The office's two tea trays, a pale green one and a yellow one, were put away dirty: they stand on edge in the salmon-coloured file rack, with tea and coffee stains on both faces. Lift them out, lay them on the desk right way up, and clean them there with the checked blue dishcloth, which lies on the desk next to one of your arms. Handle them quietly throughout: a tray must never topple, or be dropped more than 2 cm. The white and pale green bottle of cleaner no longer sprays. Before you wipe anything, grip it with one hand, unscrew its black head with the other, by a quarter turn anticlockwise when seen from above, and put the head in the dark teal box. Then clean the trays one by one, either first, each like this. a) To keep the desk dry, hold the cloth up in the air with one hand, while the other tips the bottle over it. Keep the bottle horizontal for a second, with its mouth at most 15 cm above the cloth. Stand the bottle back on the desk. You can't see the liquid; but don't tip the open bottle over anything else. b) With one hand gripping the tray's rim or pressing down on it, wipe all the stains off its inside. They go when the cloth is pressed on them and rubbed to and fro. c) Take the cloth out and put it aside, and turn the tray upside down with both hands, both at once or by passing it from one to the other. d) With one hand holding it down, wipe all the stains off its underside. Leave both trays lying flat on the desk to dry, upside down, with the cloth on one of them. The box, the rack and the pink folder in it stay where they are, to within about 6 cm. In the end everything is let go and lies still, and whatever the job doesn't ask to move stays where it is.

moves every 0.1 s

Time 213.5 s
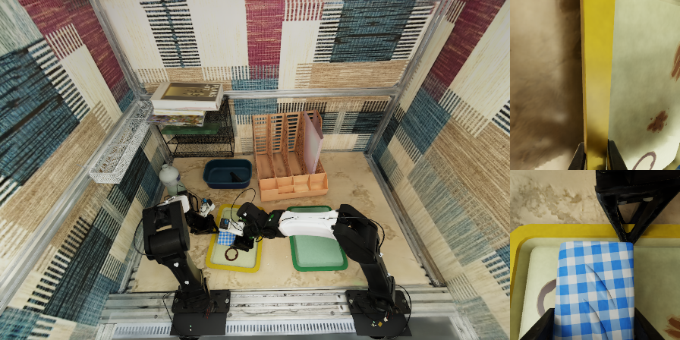C548 R472706344434575508512500599059 L453718356550587504586451491015

L499501502501500500485
L499501501501500500485
L499499501
L499498500
L500498500
L500498500
L499498501
L499498501
L499498501
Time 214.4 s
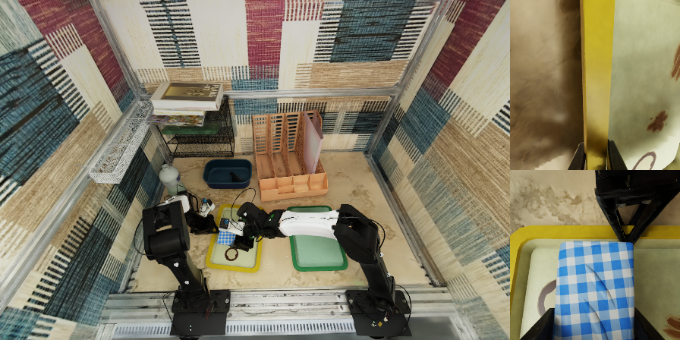C548 R472705344434574509512499599059 L453718356550587504586451491015

L500498501
L500498501
L500498501
L500498501
L500498501
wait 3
R500509502
R500517503500500498490
R500526506500500497490
R501536509499499496490
R503544515499499495490
